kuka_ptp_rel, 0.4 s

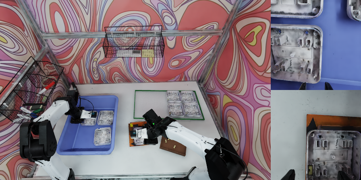R joints 38 83 53 -40 -14 -56, 222 -80 92, 12 39 -91, 98 7 16, 52. L joints 3 102 75 -55 4 93, 354 310 82, 14 -6 -99, -99 0 -14, 23. Camera -100 -44 873, 66 1 -75, -1 -100 -3

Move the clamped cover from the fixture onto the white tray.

R: PTP_REL {A1 0.00, A2 0.00, A3 0.00, A4 -0.10, A5 0.00, A6 0.00}
R: GRIP(53.4)
L: PTP_REL {A1 0.11, A2 0.31, A3 0.32, A4 -0.34, A5 0.36, A6 0.35}
L: GRIP(23.6)
